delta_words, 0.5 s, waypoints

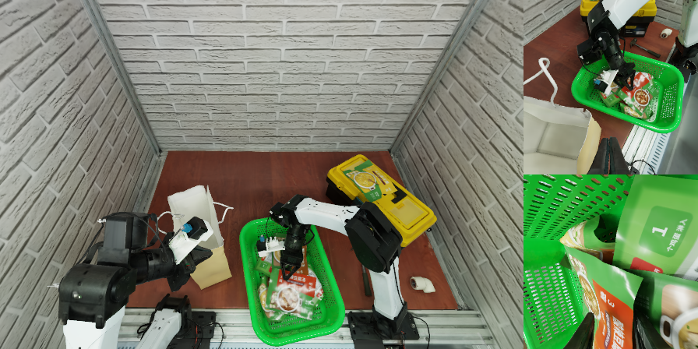R 77 828 262, -22 75 -62, 8 65 76, 34. L -128 553 216, 67 62 41, 53 -1 -85, 0. Camera 883, 0 78 63, 100 0 0

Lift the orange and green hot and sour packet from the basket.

R down 8 near 6 tipaway 0 open 1 L right 0 tipaway 0
